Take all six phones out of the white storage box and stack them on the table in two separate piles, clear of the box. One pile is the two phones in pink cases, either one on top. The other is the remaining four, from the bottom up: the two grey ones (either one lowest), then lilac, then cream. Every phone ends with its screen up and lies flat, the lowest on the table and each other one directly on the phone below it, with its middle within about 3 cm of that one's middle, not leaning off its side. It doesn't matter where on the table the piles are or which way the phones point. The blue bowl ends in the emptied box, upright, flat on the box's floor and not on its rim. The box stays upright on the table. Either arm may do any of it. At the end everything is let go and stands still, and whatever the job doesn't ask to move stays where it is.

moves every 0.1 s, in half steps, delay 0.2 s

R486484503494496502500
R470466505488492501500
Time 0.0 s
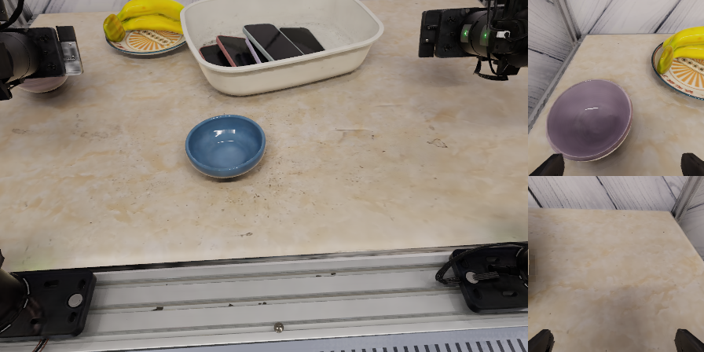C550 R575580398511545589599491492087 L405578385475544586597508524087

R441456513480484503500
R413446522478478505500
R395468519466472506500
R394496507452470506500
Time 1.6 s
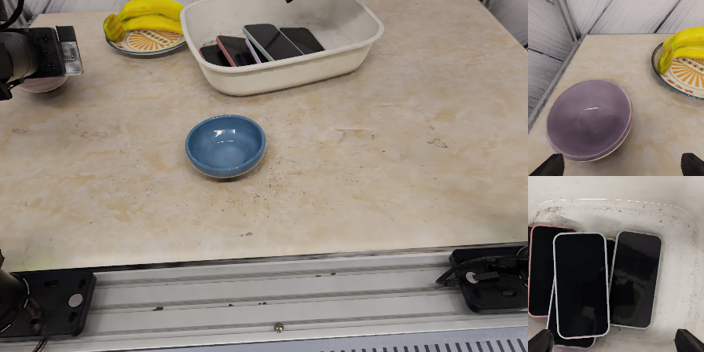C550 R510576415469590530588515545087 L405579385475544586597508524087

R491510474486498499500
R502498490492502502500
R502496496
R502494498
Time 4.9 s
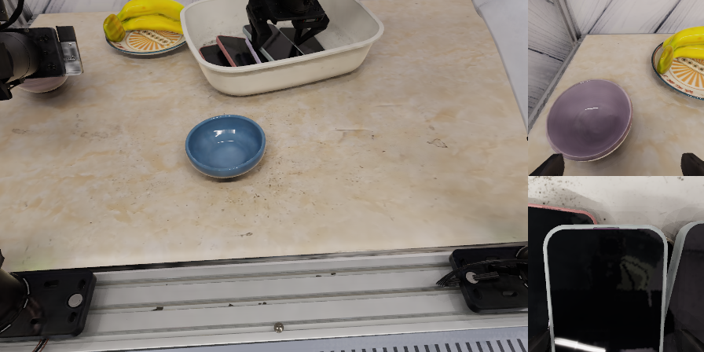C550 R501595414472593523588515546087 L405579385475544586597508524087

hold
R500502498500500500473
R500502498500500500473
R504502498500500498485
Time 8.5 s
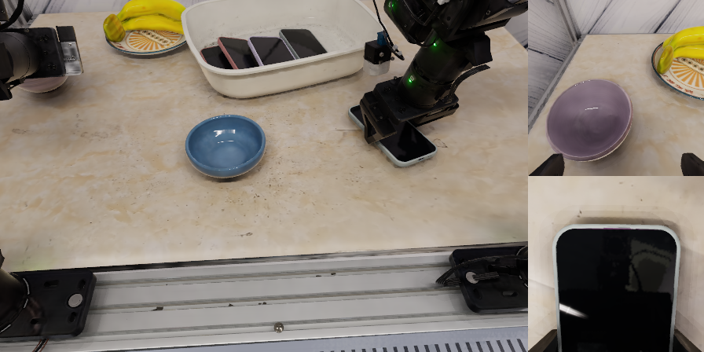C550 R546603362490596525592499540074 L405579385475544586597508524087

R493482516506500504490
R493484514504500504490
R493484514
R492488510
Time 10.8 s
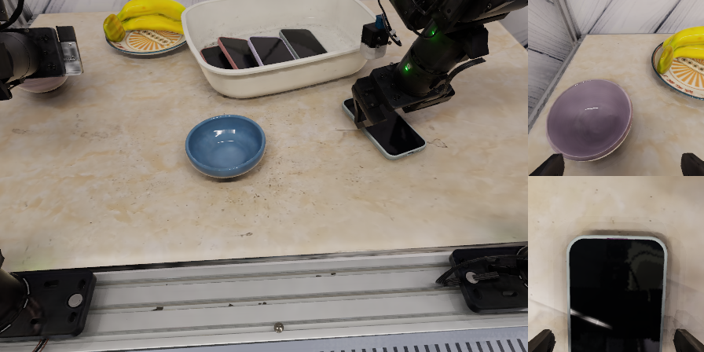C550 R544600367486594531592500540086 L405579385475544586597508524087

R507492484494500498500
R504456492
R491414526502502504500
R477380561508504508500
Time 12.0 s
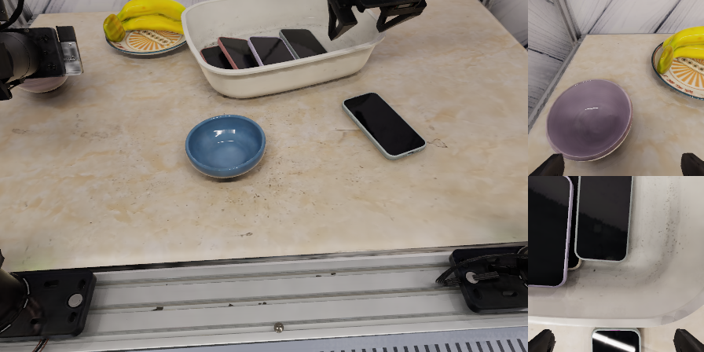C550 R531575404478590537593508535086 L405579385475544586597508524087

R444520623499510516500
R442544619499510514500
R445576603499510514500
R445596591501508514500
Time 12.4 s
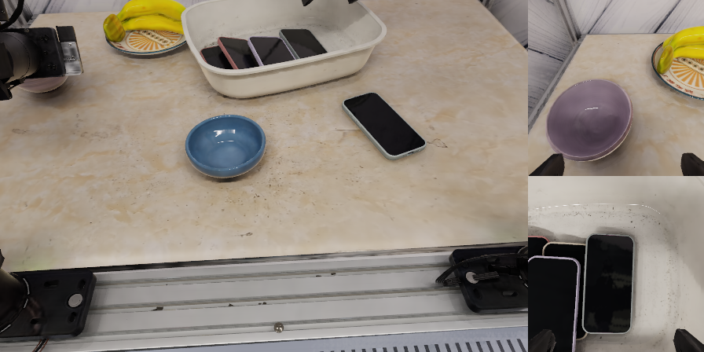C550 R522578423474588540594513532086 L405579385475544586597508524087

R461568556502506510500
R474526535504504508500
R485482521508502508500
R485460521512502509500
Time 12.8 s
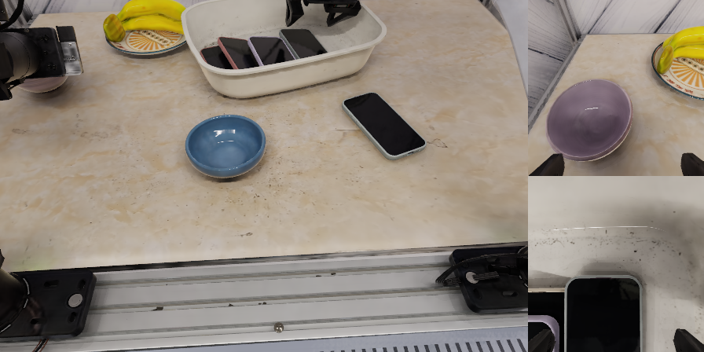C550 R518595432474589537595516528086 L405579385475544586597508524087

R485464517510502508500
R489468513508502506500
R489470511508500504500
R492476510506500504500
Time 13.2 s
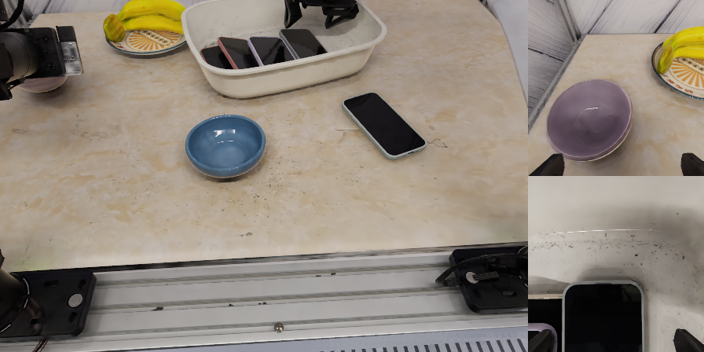C550 R517594433472588539594518528086 L405579385475544586597508524087

R494484504
R496488500
R498490500
R498492500
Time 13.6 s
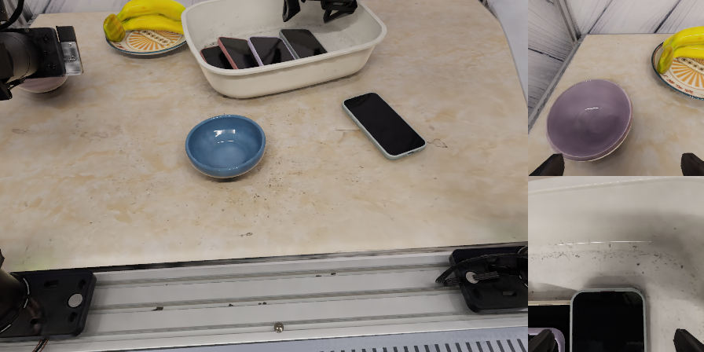C550 R516592435471586541594519528086 L405579385475544586597508524087

R498492500
R498492500
R498492500
R498494498
R500494498
R500494498
hold
R502504498
R502506498
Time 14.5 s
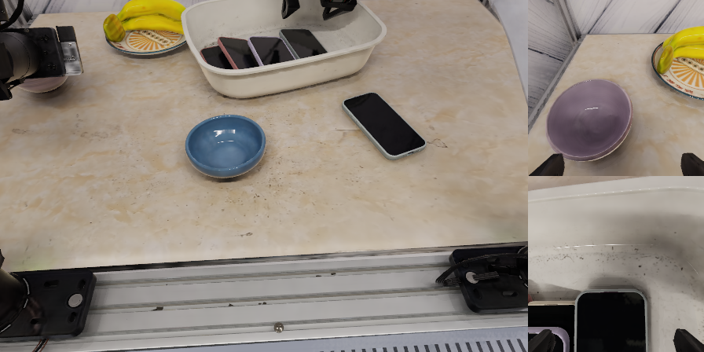C550 R516590435470586542594519528086 L405579385475544586597508524087

R502508498
R492526502
R482544503496498498500
R480556505
R478568505
R488584501492498498500
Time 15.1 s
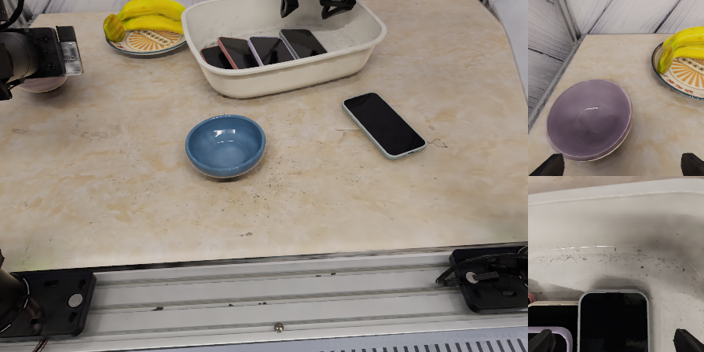C550 R514589435469585543594519530086 L405579385475544586597508524087

R494592500492500496500
R500584498492502496500
R500578498492502498500
R502572494492502496500
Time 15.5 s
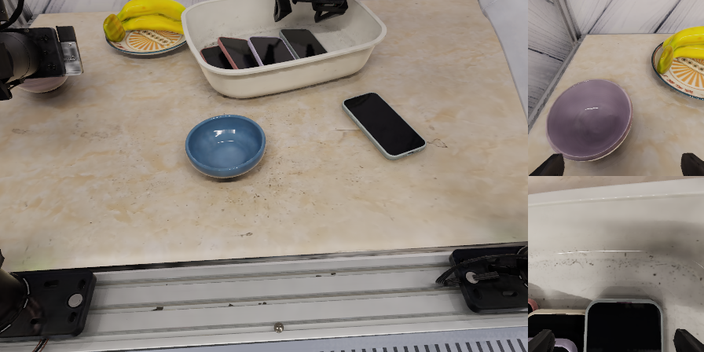C550 R512593436469585543593519531086 L405579385475544586597508524087

R504572492490500496500
R504572490488500495500
R504572490488500495500
R504572490488500495500
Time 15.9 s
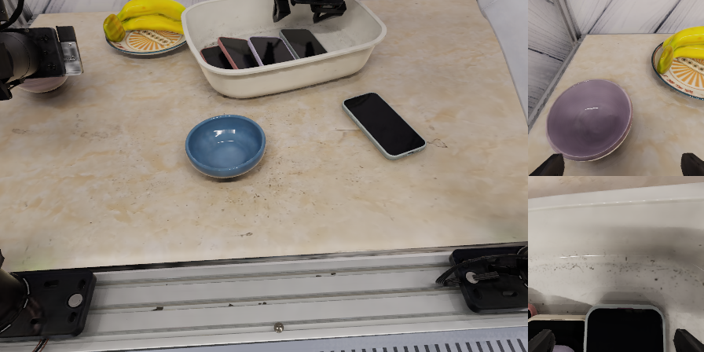C550 R511593436468584544593519531086 L405579385475544586597508524087

R504570490488500495500
R504560490490500496500
R504538492494500498500
R502512496
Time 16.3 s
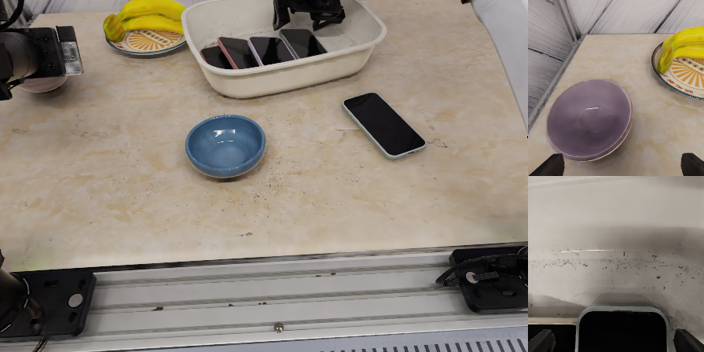C550 R512600435470586541594519530086 L405579385475544586597508524087

R502504498
R502504494
R504504494
R504504494
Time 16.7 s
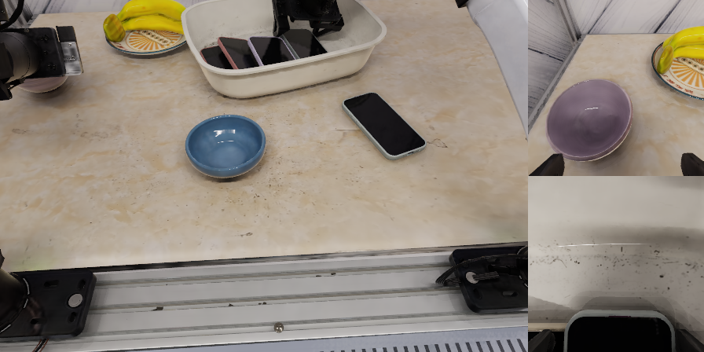C550 R512601436469586541593519530086 L405579385475544586597508524087

R504504492
R504504492
R504504492
R504504492
R504504492
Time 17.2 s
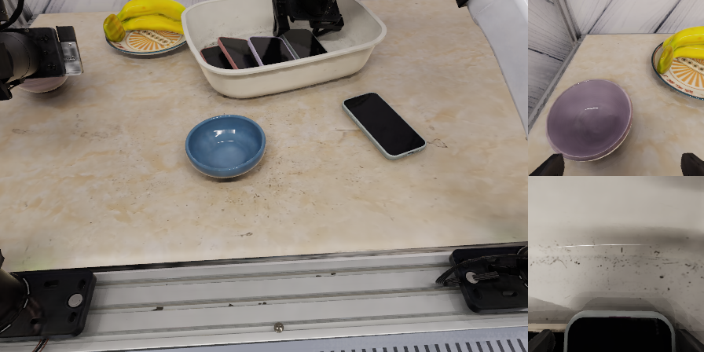C550 R512601436469585542593519530086 L405579385475544586597508524087

R504504494
R504508492
R506512492
R504512492
R504512492
R504512492496500498474
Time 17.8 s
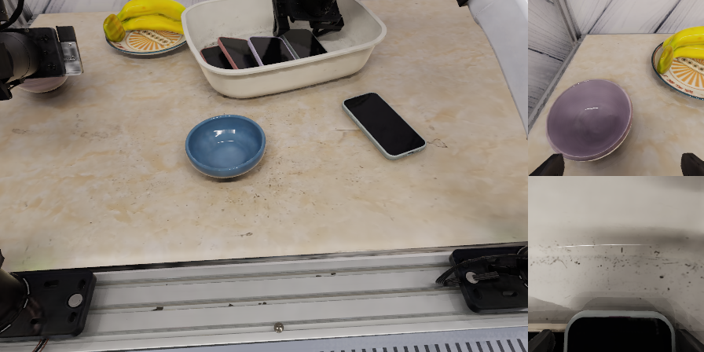C550 R512601436469585542593519530086 L405579385475544586597508524087

R504512492494500498474
R502510492494500498485
R500510492496500498486
R500506496496500500486
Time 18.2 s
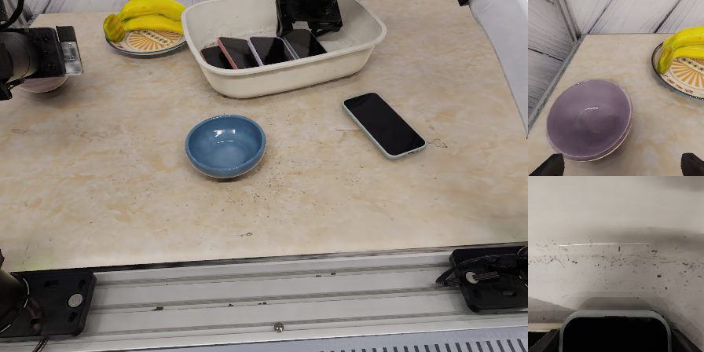C550 R512601436469585542594519530075 L405579385475544586597508524087

R504482494
R508458494
R513414485498500496490
R515370477502498496490
R520326467510498496490
R524288465518496497490
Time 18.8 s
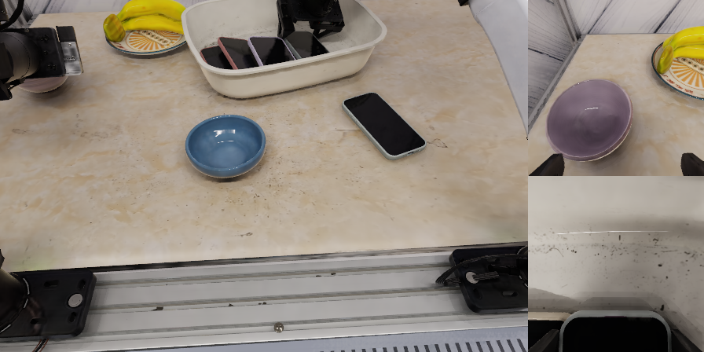C550 R515600429473591532594518528075 L405579385475544586597508524087

R528268461532496500490
R537276448536496498490
R548320422532496496490
R552356410532494496490
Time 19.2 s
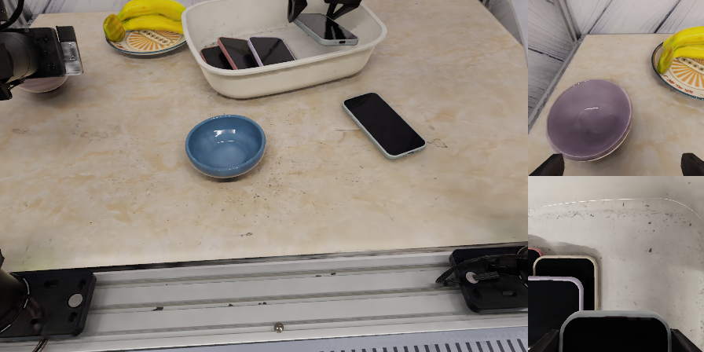C550 R520577417475591532594515530075 L405579385475544586597508524087

R555398403530494495490
R557418405532494496490
R552436414538494498490
R550448422542494498490
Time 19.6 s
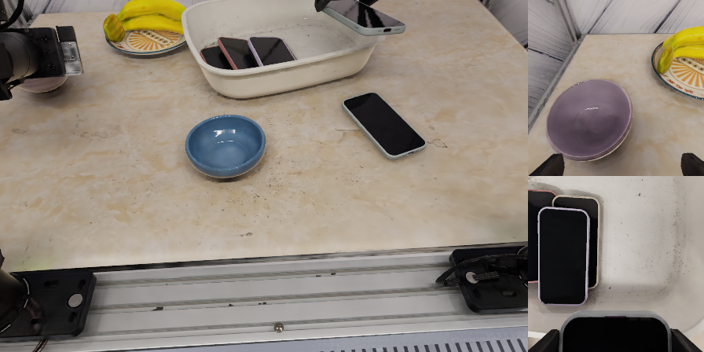C550 R530571395479593528594512532075 L405579385475544586597508524087

R541482442544494500490
R532512462544496500490
R512542505542496502490
R496558538542496502490
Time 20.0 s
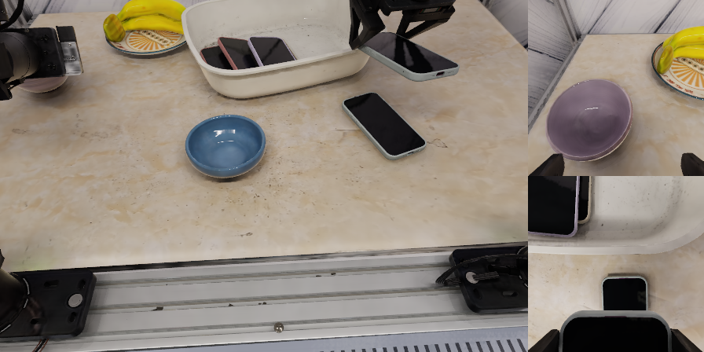C550 R540577373481594530593508535075 L405579385475544586597508524087

R483546569546496504490
R478534579546496506490
R476514581544498506490
R476500581544498508490
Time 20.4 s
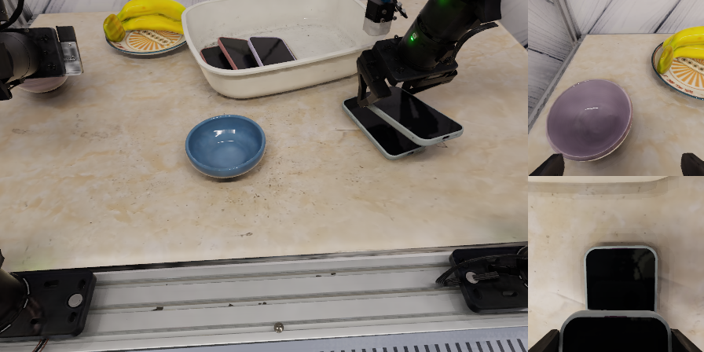C550 R543595368483594529593505537075 L405579385475544586597508524087

R478486577542498508490
R479480571538500506490
R481478571536500506490
R481476571536500506490
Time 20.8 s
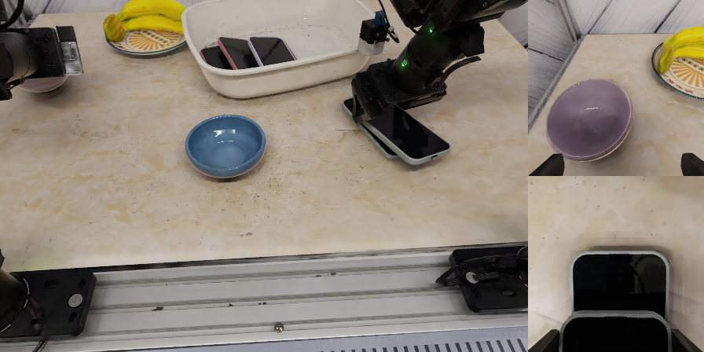C550 R542600369483593533593503538075 L405579385475544586597508524087

R481476571536500508490
R481476571534500508490
R481476571534500508490
R481476571534500508490
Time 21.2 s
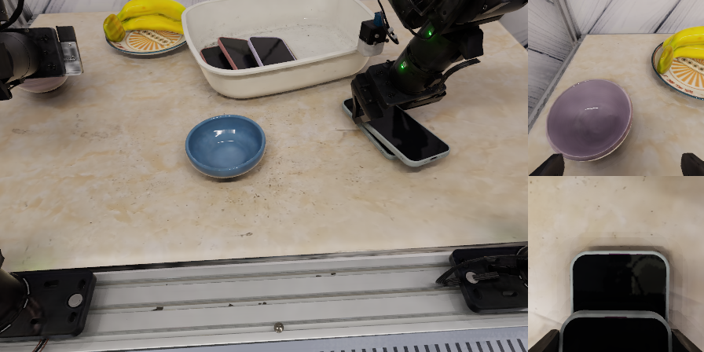C550 R542600369484593533592503538075 L405579385475544586597508524087

R481476571534500508490
R481476571534500508490
R481476571534500508490
R481476571534500508490
R481476571534500508490
R481476571534500508490
R481476571534500508490
R500500500500500500490
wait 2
R498498506
R495484514510500502490
R493470522516500505490
R490466534522500505490
R486460543526500505490
R483464551528500505490
R481468561530500507490
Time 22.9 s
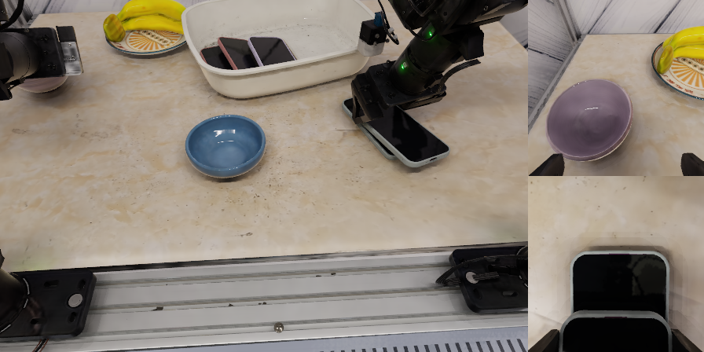C550 R542600369484593534592503538075 L405579385475544586597508524087

R476472573534500508490
R474474583536500508490
R474474583536500508490
R474474583536500508490
R474472583536500510490
R474470583536500510490
R472470583536500510490
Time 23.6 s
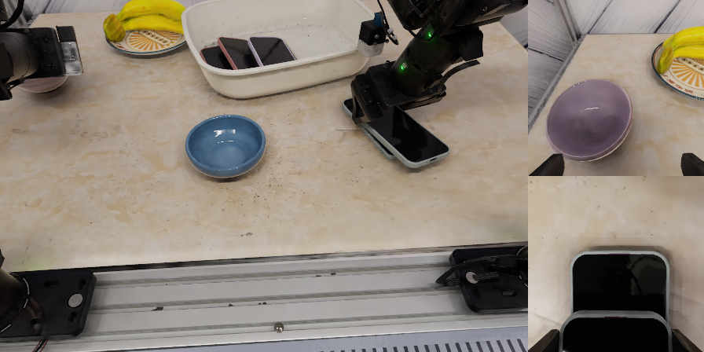C550 R542600369484593534592502538075 L405579385475544586597508524087

R472470583536500510490
R474472583536500510490
R474470583536500510490
R474472583536500510490
R474470583536500510490
R474472583536500510490
R474470583536500510490
R474472583536500510490
R500500500500500500490
hold
R502498492
R502496496
R500476500506500502490
R500456502512500503490
R495432516520500505490
R486410535530500509490
R473406569539500512490
R466410590545500514490
R463422600543500514490
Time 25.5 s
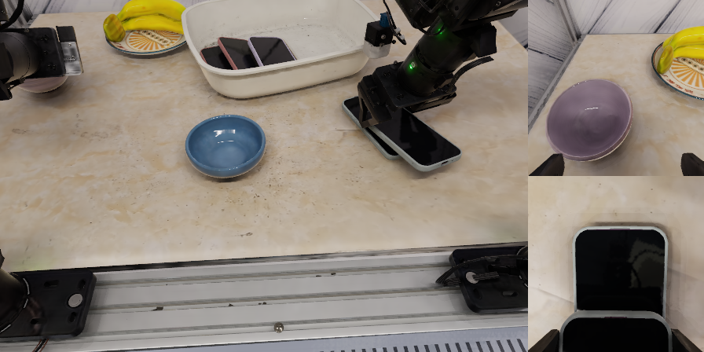C550 R544597365484593532592502538075 L405579385475544586597508524087

R463430606543500512490
R467446599539500512490
R472456589538502510490
R476462577536502510490
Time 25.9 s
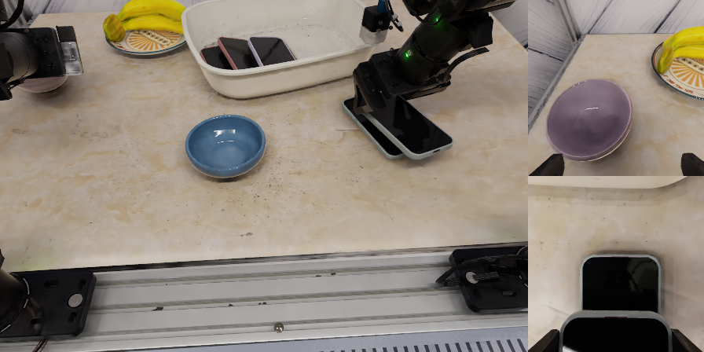C550 R541596371482591537592502539075 L405579385475544586597508524087

R479466571534502510490
R483472563532502508490
R487480553528500505490
R490484544524500505490
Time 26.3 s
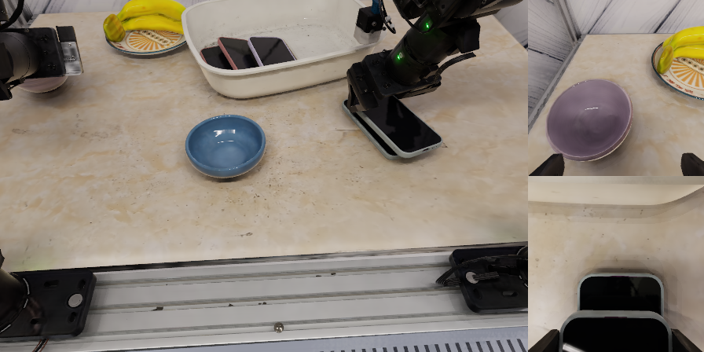C550 R540599373482590539592502539075 L405579385475544586597508524087

R492482542522500503490
R490472546524502505490
R490472546524502505490
R490472546524502505490
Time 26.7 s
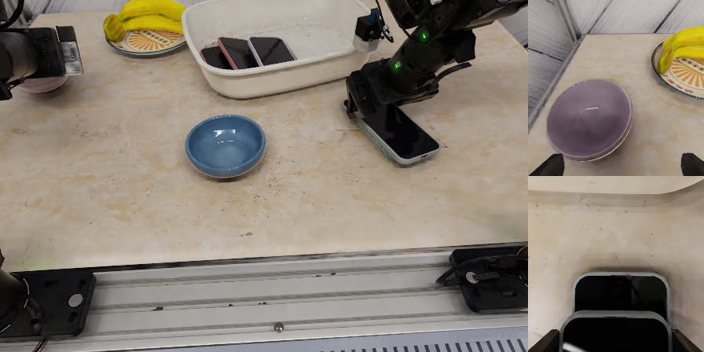C550 R541600373482591538592502539075 L405579385475544586597508524087

R490472546524500505490
R490472546524500505490
R490472546524502505490
R490472546524500505490
R490472546524502505490
R490472546524502505490
R490472546524500505490
R490472546524500505490
R490472546524502505490
R490472546524500505490
R500500500500500500490
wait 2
R500498504
R484452543522500509490
R468408579541500516490
R463388596551500519490
R458370612559502523490
R463380608557502521490
R469400595549502516490
R481432571538502510490
R487454555530502507490
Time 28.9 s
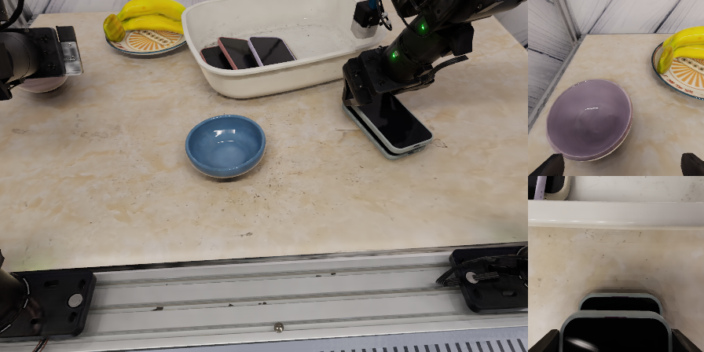C550 R538596378479586546592502539075 L405579385475544586597508524087

R490464548526502505490
R492474542522502503490
R501486524512502501490
R505492512506502496490
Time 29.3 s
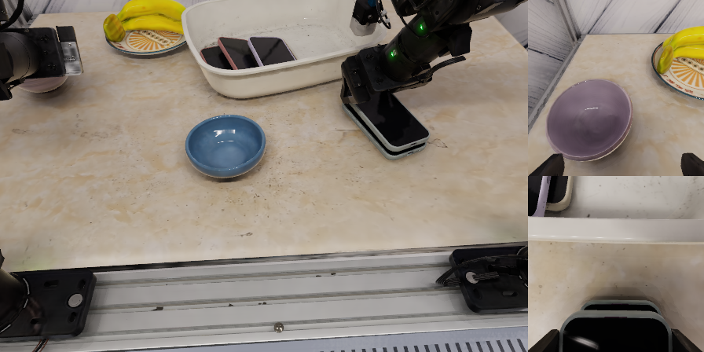C550 R538598378479587545592502539075 L405579385475544586597508524087

R503484516508502498490
R499476526514502501490
R496468536518502503490
R494468538520502503490
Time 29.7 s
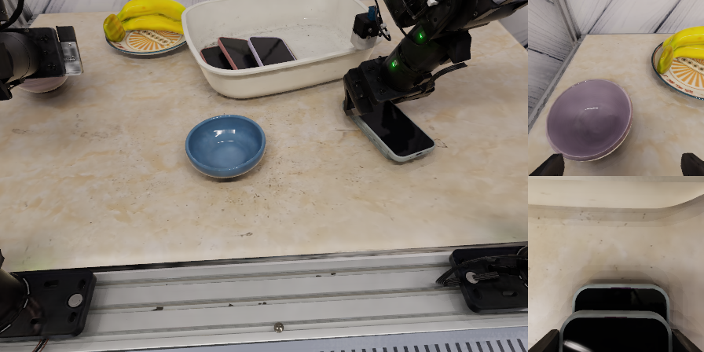C550 R540601375481590540592502539075 L405579385475544586597508524087

R494468538520502503490
R494468536520502503490
R494468536518502503490
R494468534518500503490
R493470530516500503490
R493474526514500503490
R493476520510500502490
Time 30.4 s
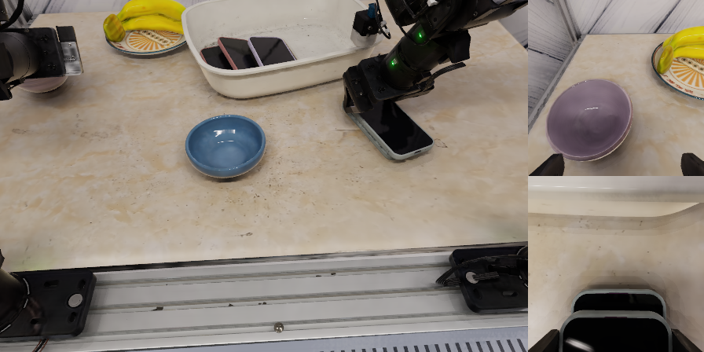C550 R539600377481588543592501539075 L405579385475544586597508524087

R495482514506500502490
R498486510
R498492504
hold
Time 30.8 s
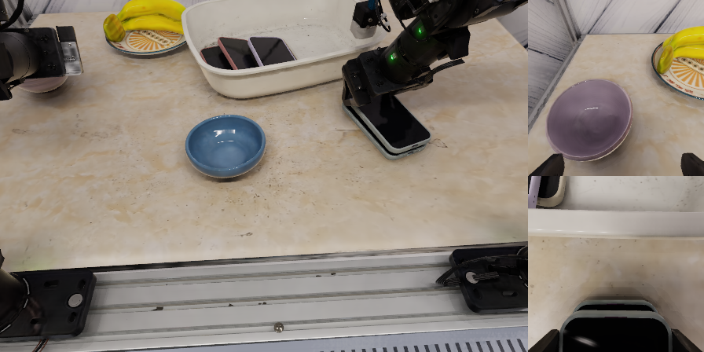C550 R539597379480586547592500539075 L405579385475544586597508524087

hold
R500502496
R500502496
hold
R500502496
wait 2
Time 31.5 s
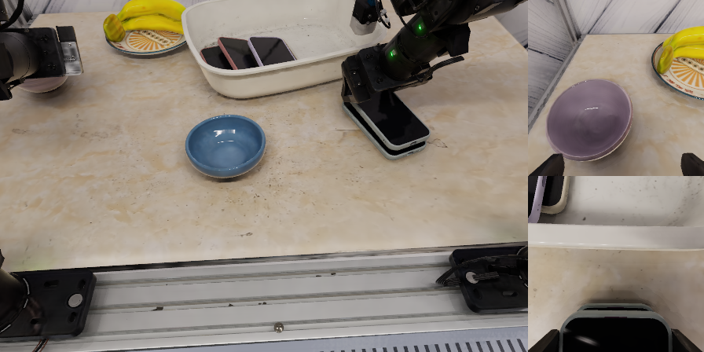C550 R539597379480586547592500539075 L405579385475544586597508524087

hold
hold
hold
R500510502
